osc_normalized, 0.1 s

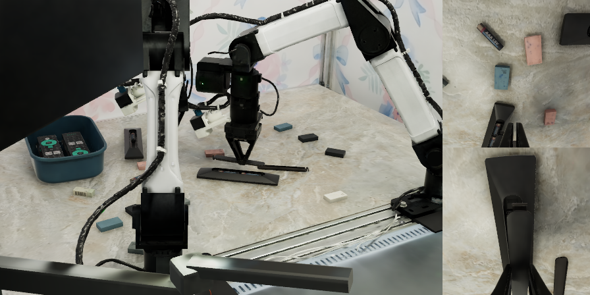R 279 -6 51, -1 0 -100, 75 -66 0, 17. L 372 120 109, 7 -4 -100, 93 -36 8, 0. Camera -829 658 639, 80 -44 -40, -48 -88 1

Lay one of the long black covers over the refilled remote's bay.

[-0.001, -0.002, -0.015, -0.004, 0.006, 0.003, 0.77, 0.000, 0.000, 0.000, 0.000, 0.000, 0.000, 1.00]
